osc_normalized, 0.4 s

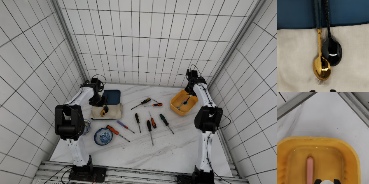R 576 -370 131, 41 -39 -82, -64 -77 4, 14. L 412 327 105, 22 0 -98, 4 -100 1, 16. Camera -107 21 857, 67 4 -74, 8 -100 2

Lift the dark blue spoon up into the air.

[0.046, -0.006, -0.251, -0.037, -0.034, -0.028, 1.00, 0.184, 0.026, -0.174, -0.001, -0.001, 0.048, 0.66]
